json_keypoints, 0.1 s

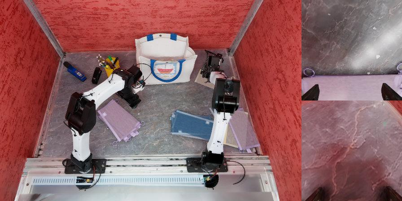R 572 -423 13, 63 -31 -72, -44 -90 0, 83. L 323 90 82, 0 0 -100, -70 -71 -1, 83. Camera -142 -30 982, 47 0 -88, -1 -100 -1
{"right": {"points": [497.1, -386.3, 99.4, 595.0, -377.3, 13.6, 549.3, -469.4, 13.4]}, "left": {"points": [322.6, 89.3, 202.0, 286.9, 53.1, 81.7, 359.0, 126.5, 82.3]}}

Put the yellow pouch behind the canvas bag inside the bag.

{"right": {"points": [472.9, -379.8, 104.6, 565.1, -353.9, 15.6, 534.9, -453.3, 16.0]}, "left": {"points": [322.5, 89.3, 202.0, 286.8, 53.0, 81.7, 359.1, 126.7, 82.3]}}
